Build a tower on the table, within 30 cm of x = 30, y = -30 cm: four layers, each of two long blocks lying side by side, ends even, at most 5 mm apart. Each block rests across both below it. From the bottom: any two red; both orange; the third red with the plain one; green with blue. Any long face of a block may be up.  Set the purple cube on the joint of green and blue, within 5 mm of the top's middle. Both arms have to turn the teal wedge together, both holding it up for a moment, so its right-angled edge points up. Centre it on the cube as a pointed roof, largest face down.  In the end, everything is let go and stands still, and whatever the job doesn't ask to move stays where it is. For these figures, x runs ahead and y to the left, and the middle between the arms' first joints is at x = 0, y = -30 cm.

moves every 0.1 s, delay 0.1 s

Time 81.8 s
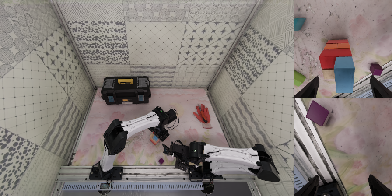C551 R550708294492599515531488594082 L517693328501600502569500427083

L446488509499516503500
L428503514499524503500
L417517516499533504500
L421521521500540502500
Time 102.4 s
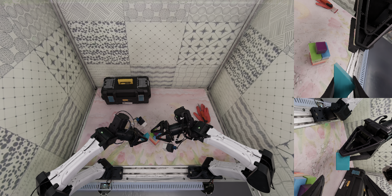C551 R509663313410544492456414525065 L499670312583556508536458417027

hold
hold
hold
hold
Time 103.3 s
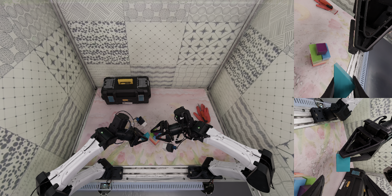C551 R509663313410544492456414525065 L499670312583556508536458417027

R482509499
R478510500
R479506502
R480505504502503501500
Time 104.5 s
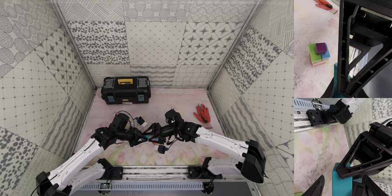C551 R499667312410543489455414525065 L499670312583556507536458417027

R500503503
R500503502
hold
hold
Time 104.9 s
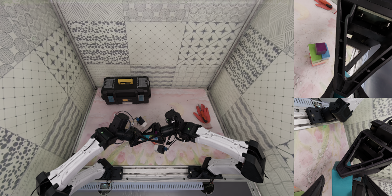C551 R499668313411544491455414525065 L499670312583556507536458417027

hold
hold
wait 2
R500500499500500500460
R500500499500500500460
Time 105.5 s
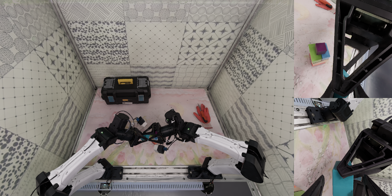C551 R499668313411544491455414525046 L499670312583556507536458417027

R500500499500500500476
R500499500500500500492
R500498500500500500493
R500499500500500500493
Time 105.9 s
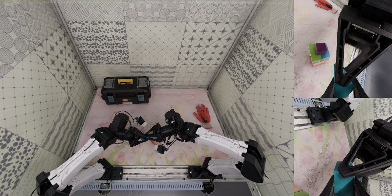C551 R499668312411544491455414526030 L499670312583556507536458417027

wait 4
R500499500496502498490 L500499500497501497500
R500499500492503495490 L500500500493503495500
R500499500484506490490 L501500499485506490500
R501499500478507487490 L501499499479508487500
R501500499476508486490 L501498497477509485500
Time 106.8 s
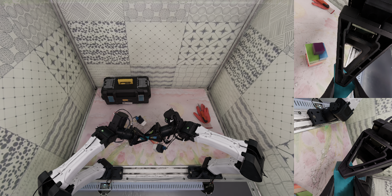C551 R498668313414549489451421536030 L499670312586550498529447420027

R502501498476508486490 L502498496478509485500
R503501497481506489490 L502498495483507489500
R502500497486504492490 L502500496487505492500
R501500497491502496490 L501500496492503496500
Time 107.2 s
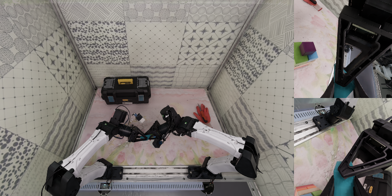C551 R499668313419557486446435553030 L500670312591538483517430430027

R500500497494501497490 L500500496494501497500
R499500498496501499490 L500501497496501499500
R499500498496500499490 L500501497497500499500
R499500498497500499490 L500501497497500499500
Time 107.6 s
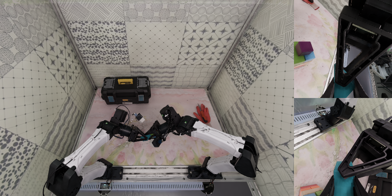C551 R499668313419557485445438556030 L500670312591537482515428432027

R499500498497500499490 L500501498497500499500
L500501498
L500502498
L500501499
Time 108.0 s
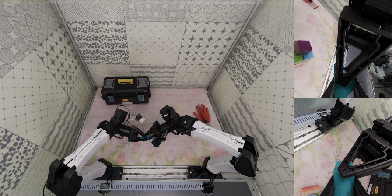C551 R499669312420558483445440557029 L500670311592535481514426434027

hold
hold
hold
L500500501501500500528
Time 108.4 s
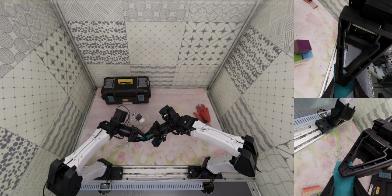C551 R499669312420558483445440558029 L500670311592535481514426434027

L500500501501500500528
R500499501 L499501500501500500517
R501497503 L499501499
R501496502 L499502499
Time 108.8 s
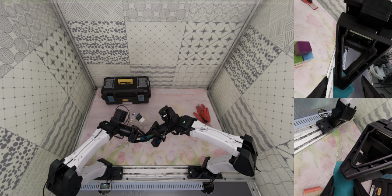C551 R499669312421558482444441558029 L500669312592535481514427433055

R501496502 L499502498
R501496502 L483496502
R501497502 L466490506
R501496501 L468488505
R501497501 L480490496499504500500
R503502501499505503490 L489494485498506500500
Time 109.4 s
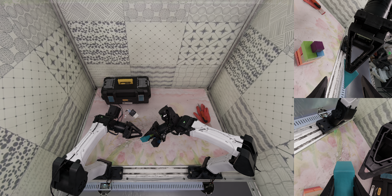C551 R499669312421558483444441558029 L491667317592536486517429432055

R504508501496510504490 L490494489497504499500
R512519503487524508490 L489492495497502499500
R517528505479535511490 L489492498497502499500
R523525510473548516490 L490491498498502499500
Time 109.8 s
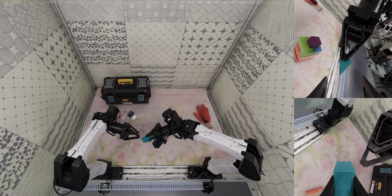C551 R503675311416554492457443570029 L488667315592536483516428432055

R524512516470556521490 L491491497
R525501520468562525490 L493493495
R528497523467566528490 L496494495497501500500
R533497526467565526490 L499495496496501500500
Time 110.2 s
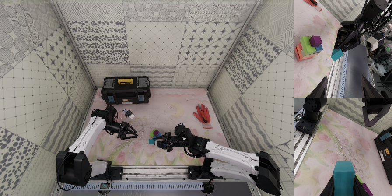C551 R512680312413542526510462592029 L486666315592536482514429431055

R539499528467563525490 L499495498496500500500
R537498527473553520490 L499495498497500500500
R535503523478543514490 L500496499497500500500
R526510517485529507490 L500497499
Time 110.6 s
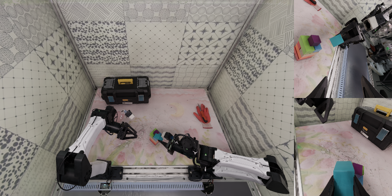C551 R521676316425534557558493581029 L486665315591536481514428432055

R518512512491518502490
R510509507495510501490
R505506504497506501490
R503505503498504501490
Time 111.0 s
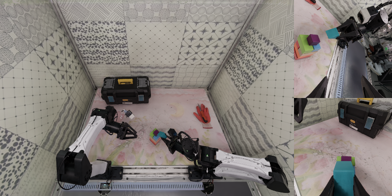C551 R525678319433537564568499573029 L486665314591536481514427433055

R503504502499503500490
R502504501
R501504500
R501504500
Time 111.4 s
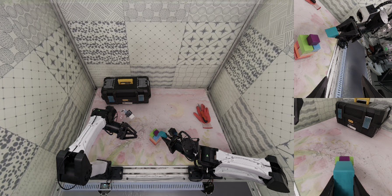C551 R526678320434537565571501571029 L486665314591536481514427433055

R500504500
R500504500
R500504500
R500503500
R500501500
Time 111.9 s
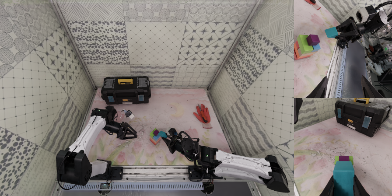C551 R526679319434538565571500571029 L486665314591536481514427433055

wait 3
R497500502
R495499505
R489498510
R484496516500500501490
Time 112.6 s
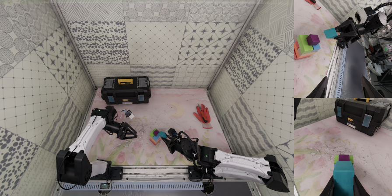C551 R525681320435540565571500571030 L486665314591536481514427433055

R479492519
R476484519502499505490
R477481517503498507490
R479481514504498508490
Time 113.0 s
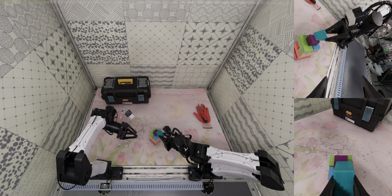C551 R521685326438544565572499569030 L486665314591536481514427433055

R483487510503498507490
R486490508503498506490
R490492506503499505490
R493495504503499504490
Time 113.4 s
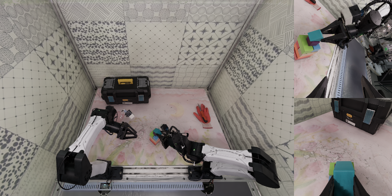C551 R518686328437542566572500569030 L486665314591536481514427433055

R494497502503499504490
R496499501502499503490
R497500501502498502490
R497500500
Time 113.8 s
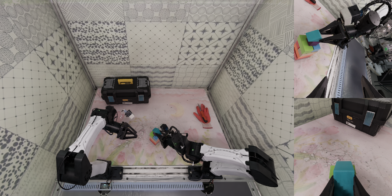C551 R517686329437540566572501569030 L486665314591536481514427433055

R497500500
R498499501
hold
hold
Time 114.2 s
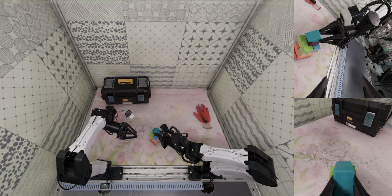C551 R517686329436539566572500569030 L486665314591536481514427433055

hold
hold
hold
hold
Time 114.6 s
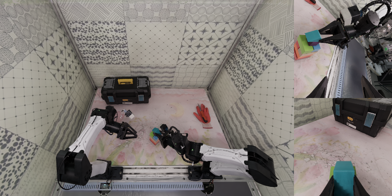C551 R517686329435539566571500570030 L486665314591536481514427433055

hold
R500500500500501500535
R500500500500501500535
R500500500500501500523
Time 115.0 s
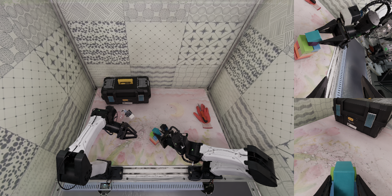C551 R517686329435539566571500570062 L486665314591536481514427433055

hold
hold
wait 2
R502487500
R503474498
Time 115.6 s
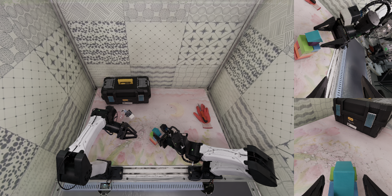C551 R517686329436539566571500570064 L486665314591536481514427433055

R508463492
R512456487
R526470473
R539489463497500497500
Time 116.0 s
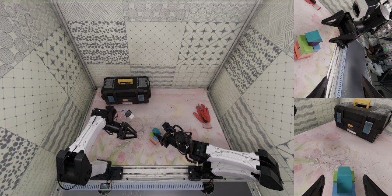C551 R519673325433534566571501571064 L486665314591536481514427433055

R539503465496501495500
R536514473496502493500
R525522487496504491500
R516523495496504491500
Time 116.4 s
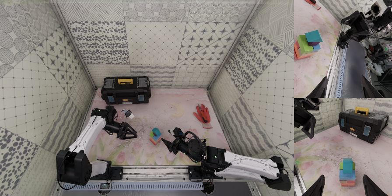C551 R528669314431533564569503572064 L486665314591536481514427433055

R511517500497503493500
R507510501498502496500
R505507500499501497500
R504506499
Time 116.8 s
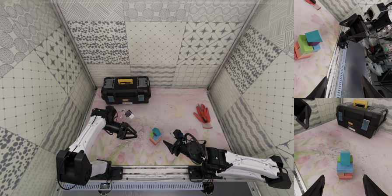C551 R530672315434537565570501571064 L486665314591536481514427433055

R504505500
R503503500
hold
hold
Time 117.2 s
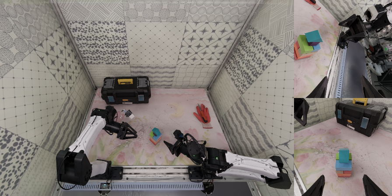C551 R531673315435538565571500571064 L486665314591536481514427433055

hold
hold
hold
hold
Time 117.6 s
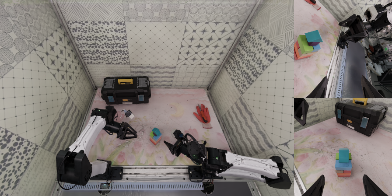C551 R531673315435538565571500570064 L486665314591536481514427433055

hold
hold
hold
hold
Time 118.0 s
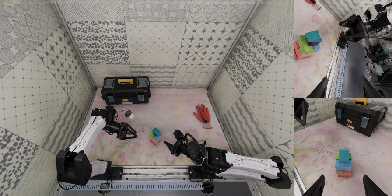C551 R531673315435538565571500570064 L486665314591536481514427433055

hold
hold
hold
hold
